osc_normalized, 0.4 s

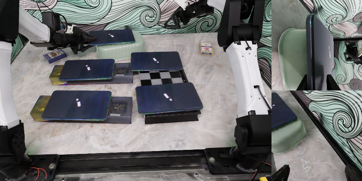R 629 -194 132, 47 71 -52, 85 -51 7, 90. L 542 167 84, 54 -76 -36, 3 -41 91, 28. Camera -218 -13 508, 71 -1 -70, -3 -100 -2

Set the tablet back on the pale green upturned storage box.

[0.000, 0.000, 0.000, 0.000, 0.000, 0.000, -0.99, 0.001, -0.013, -0.001, 0.013, 0.002, -0.001, 0.16]
